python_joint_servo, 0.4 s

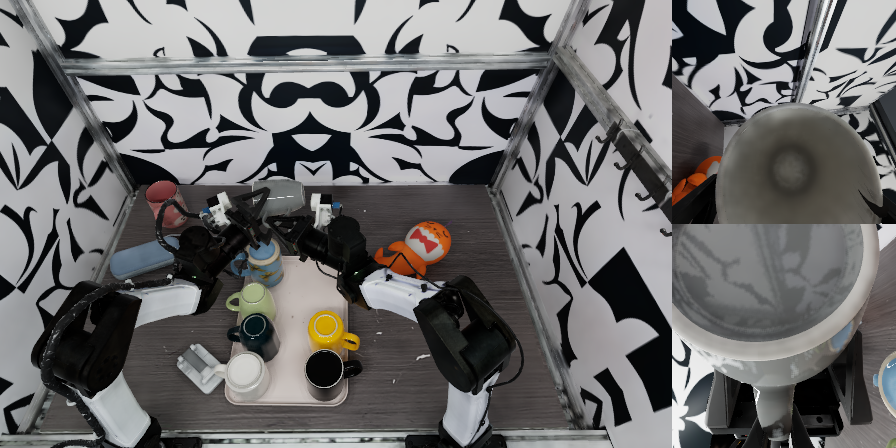R joints 36 105 62 43 -23 80, 396 63 252, 51 86 1, 15 -8 -98, 13. L joints -20 102 49 64 19 -91, 449 77 253, 75 -64 15, -15 6 99, 93. Camera -118 -64 897, 62 -1 -78, -1 -100 0
right.servo_j([0.630, 1.828, 1.086, 0.744, -0.409, 1.391])
right.gripper.move(0.013)
left.servo_j([-0.351, 1.780, 0.860, 1.110, 0.325, -1.586])
left.gripper.move(0.093)

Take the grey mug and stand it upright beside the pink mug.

right.servo_j([0.626, 1.829, 1.087, 0.740, -0.427, 1.391])
right.gripper.move(0.000)
left.servo_j([-0.341, 1.786, 0.871, 1.122, 0.322, -1.583])
left.gripper.move(0.094)
